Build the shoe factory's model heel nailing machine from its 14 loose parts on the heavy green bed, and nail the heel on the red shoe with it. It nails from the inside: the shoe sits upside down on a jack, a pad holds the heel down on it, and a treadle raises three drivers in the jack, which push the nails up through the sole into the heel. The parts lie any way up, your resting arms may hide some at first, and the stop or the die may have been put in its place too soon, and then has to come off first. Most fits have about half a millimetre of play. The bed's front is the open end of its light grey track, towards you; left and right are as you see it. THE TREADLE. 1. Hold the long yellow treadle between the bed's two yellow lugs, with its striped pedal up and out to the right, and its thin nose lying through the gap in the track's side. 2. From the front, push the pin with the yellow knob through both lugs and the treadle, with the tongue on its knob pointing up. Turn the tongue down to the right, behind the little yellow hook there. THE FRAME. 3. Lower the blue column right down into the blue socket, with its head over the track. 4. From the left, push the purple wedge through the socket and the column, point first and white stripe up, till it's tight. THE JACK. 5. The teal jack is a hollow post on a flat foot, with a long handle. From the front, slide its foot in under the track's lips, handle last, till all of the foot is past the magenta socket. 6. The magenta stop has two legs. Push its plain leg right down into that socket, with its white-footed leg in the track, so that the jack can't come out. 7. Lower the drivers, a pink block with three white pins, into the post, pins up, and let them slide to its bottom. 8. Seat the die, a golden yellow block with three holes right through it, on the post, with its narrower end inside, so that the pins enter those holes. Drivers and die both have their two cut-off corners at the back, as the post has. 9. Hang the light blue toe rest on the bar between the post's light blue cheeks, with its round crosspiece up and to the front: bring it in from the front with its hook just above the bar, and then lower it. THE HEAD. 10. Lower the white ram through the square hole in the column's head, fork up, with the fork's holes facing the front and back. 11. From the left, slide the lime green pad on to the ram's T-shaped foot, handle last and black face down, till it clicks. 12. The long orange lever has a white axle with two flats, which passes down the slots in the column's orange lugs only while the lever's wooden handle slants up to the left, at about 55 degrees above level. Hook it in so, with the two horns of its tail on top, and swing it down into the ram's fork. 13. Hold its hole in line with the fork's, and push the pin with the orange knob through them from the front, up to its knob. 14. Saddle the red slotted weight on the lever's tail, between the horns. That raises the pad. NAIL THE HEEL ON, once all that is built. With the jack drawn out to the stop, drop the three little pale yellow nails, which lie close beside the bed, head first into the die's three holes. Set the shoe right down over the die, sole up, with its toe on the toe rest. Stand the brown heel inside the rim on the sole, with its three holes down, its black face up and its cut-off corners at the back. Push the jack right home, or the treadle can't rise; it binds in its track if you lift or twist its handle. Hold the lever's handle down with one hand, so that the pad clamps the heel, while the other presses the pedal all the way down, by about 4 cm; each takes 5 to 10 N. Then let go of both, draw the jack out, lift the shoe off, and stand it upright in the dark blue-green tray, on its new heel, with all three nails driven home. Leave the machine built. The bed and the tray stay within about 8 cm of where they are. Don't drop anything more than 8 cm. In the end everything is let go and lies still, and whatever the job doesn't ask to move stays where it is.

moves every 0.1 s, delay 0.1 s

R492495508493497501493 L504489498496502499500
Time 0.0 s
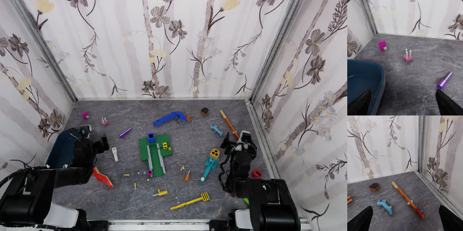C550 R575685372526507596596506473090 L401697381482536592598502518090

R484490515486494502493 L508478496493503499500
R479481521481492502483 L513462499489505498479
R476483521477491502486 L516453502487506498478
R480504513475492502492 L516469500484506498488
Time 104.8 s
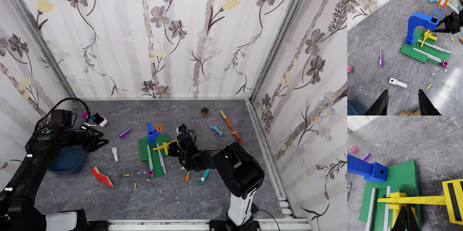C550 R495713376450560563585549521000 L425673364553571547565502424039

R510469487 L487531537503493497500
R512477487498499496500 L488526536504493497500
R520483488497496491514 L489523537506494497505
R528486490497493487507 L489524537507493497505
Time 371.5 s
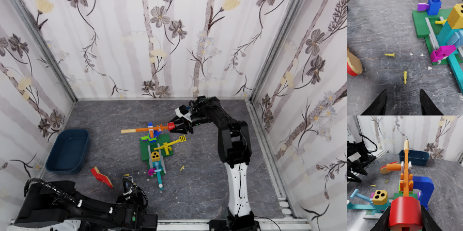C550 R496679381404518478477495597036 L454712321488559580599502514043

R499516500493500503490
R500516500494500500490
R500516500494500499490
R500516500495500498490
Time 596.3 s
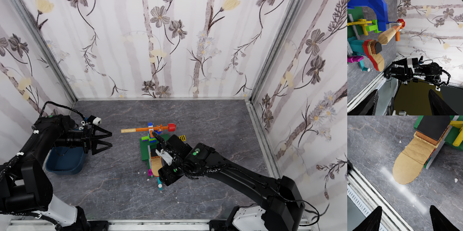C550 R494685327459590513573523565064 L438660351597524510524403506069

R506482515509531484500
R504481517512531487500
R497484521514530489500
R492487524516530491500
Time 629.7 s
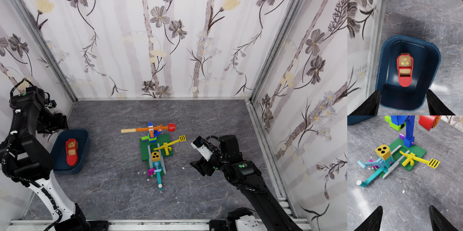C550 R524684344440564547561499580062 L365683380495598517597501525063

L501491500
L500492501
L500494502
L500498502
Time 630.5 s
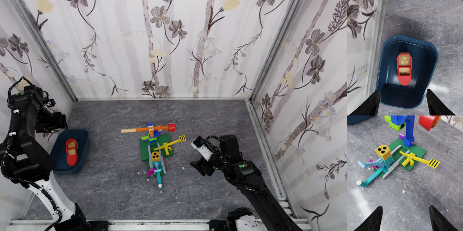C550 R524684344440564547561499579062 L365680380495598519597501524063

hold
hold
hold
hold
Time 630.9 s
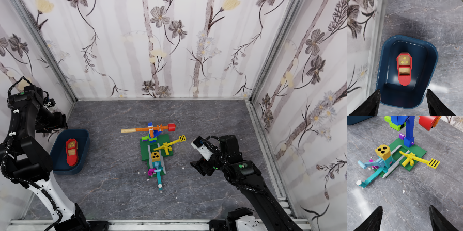C550 R524684344440564547561499579062 L365680380495598519597501524063

hold
hold
hold
hold
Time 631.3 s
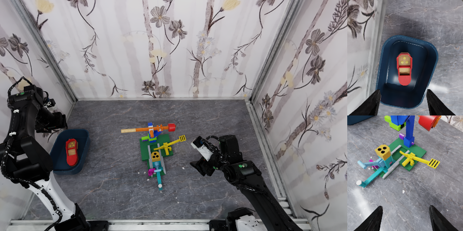C550 R524684344440564547561499579062 L365680380495598519597501524063

done
